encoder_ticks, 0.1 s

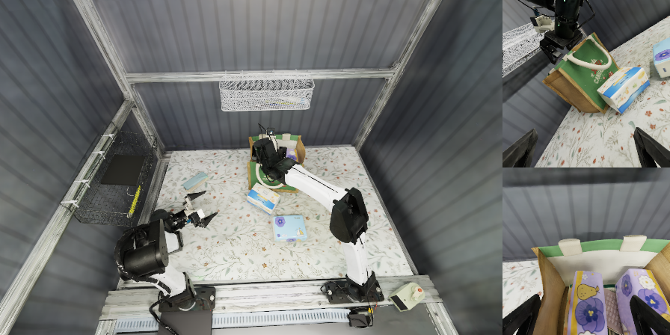R joints 38 122 108 -18 39 22, 524 -27 249, 91 -9 -41, -10 -99 -2, 90. L joints 17 95 17 83 76 36, 307 230 172, 52 -85 2, -64 -41 -65, 90. Camera -101 66 903, 62 -1 -78, -4 -100 -1
2478,3431,3280,1844,2496,2294,90,2240,3127,2247,2988,2911,2455,90

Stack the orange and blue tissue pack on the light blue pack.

2479,3433,3288,1833,2496,2294,90,2240,3127,2247,2988,2911,2455,90
